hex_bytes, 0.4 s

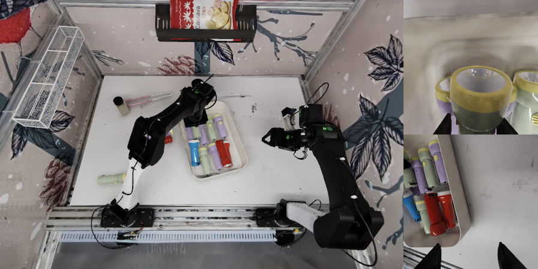R 281 727 350, -40 86 33, 91 42 0, 60. L -17 845 493, -5 99 15, 97 1 26, 44. Camera 911, 2 89 46, 100 -2 0

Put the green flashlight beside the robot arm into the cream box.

8008008008008008005977F36855587F67F367E869
